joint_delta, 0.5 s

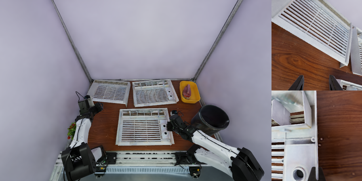R joints 35 56 23 -21 13 34, 223 -193 59, 57 13 -81, 0 -99 -16, 4. L joints 19 66 41 -17 22 -18, 334 352 154, 76 -13 -64, 24 -85 46, 41. Camera -112 53 891, 63 2 -78, 0 -100 -2

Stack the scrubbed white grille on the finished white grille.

R472428591418436517496 L500500500500500500501
